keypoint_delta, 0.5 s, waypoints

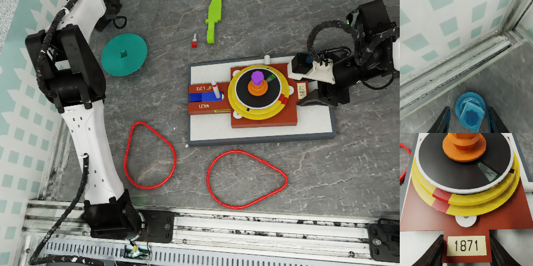R 110 662 312, -71 70 2, 4 1 100, 50. L -444 671 614, -57 72 39, 59 3 81, 41. Camera 712, -19 93 32, 98 20 0

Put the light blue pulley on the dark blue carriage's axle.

R500500500502500541499500460 L500501501510500509501502503
